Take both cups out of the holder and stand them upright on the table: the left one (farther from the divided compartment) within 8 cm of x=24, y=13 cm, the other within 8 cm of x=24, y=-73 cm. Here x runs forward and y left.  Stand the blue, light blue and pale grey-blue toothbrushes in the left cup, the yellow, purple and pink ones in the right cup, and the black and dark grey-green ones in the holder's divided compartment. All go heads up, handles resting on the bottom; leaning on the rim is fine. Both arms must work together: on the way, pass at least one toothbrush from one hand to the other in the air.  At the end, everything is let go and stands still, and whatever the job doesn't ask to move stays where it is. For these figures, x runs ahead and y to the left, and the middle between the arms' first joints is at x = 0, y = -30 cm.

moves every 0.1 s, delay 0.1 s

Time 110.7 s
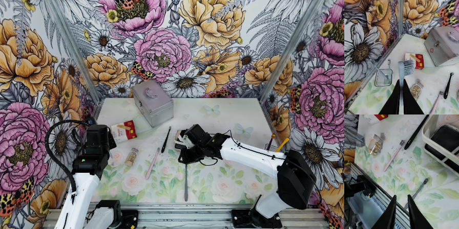C550 R511692340450586511582543537024 L423663355466557575590497543006

R519521487489519477500 L494491503501498503495
R519520487489519477500 L495491503502499503495
R519518487489518477500 L495491503502499502495
R516514491492514482500 L496491503
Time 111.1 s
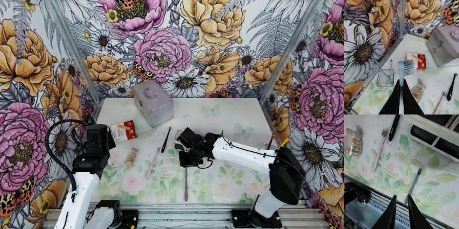C550 R514697336469595509594529519024 L422663355464556574590500544006

R516512491493513483500 L497493503
R516511490494512484500 L499496502
R513510490494511485500
R512509491495508487500
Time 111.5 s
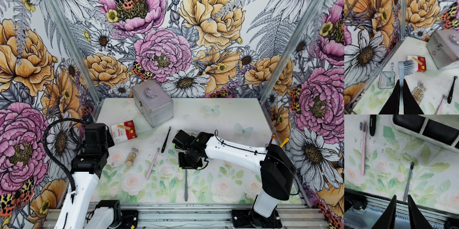C550 R516700334483598505598517507024 L421661355462554575589500545006

R512508492495508488500
R513508492495508487500
R512508492495508487500
R511508492495507487500
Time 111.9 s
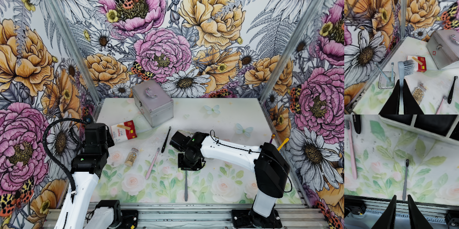C550 R517702333491600502600509498024 L421661355462554575589500545006

R511506493496505490500
R509504494498503492500
R509502495499501494500
R508502496499500494500
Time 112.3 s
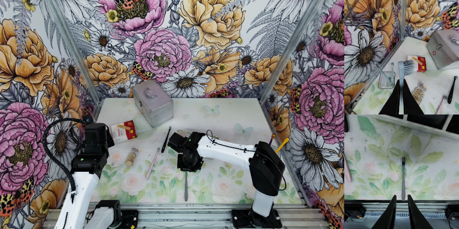C550 R518703332496600500600504493024 L421661355462554575589500545006

R507502496499500494500
R507502496499500495500
R506502497499500496500
R504502498499500497500
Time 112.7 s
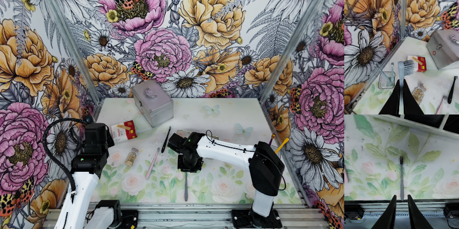C550 R519703331499600499600501493024 L421661355462554575589500545006

R502502499
R501501500
hold
hold
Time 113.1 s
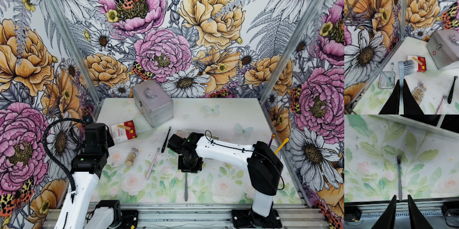C550 R520704331502600498600498493024 L421661355462554575589500545006

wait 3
R498502501 L496500501501500501495
R498506501 L491500502
R496515501 L478500506504500503495
R495524502 L469501510506502504495
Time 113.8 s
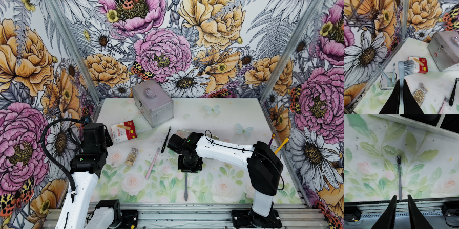C550 R520704331501600499600498493024 L418660355460553575588499547006

R496533501 L464501513508503505495
R497538500500499500500 L465497517509506506495
R496531500 L478494518509508505495
R495528501 L484498516509509505495
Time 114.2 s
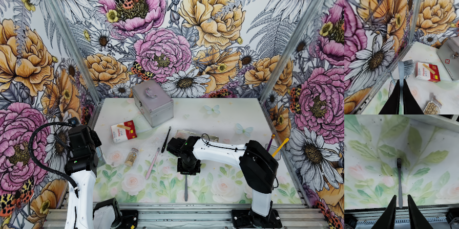C550 R520712331503600498600497494024 L403662357454548575585500552006

R496526502 L488505514508509505495
R498526501 L492514509507507504495
R499524500 L499521507505506503495
R499516500 L506526504505506503495
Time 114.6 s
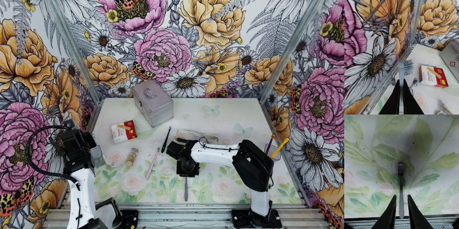C550 R519719331502600498600498494024 L398668359455544578587500550006

R499510500 L506527501504505503495
R500507499 L505526499504503503495
R501507499 L504520500505503503495
R502507498 L504513501506503503495
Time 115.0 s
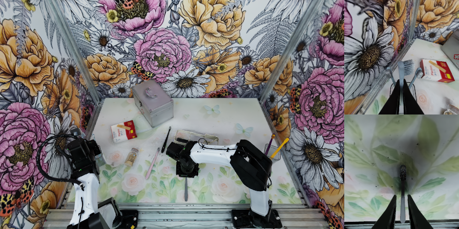C550 R518721332501600499600499494024 L399680357457545579588500548006

R503507498 L503509502505503503495
R503506498 L503507503504502502495
R502504499 L503507503504502502495
L503508502503502502495
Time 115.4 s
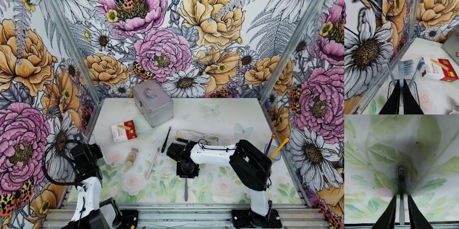C550 R519722332501600499600499494024 L400685357457542580588500547006

L503506502502502501495
L502504502502502501495
L502504503502502501495
L503507502
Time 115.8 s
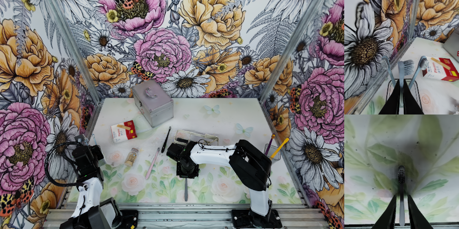C550 R519722332501600499600499494024 L400688357457541580588500547006

L503508501
L503504501
L503501502
L503500502502502501517
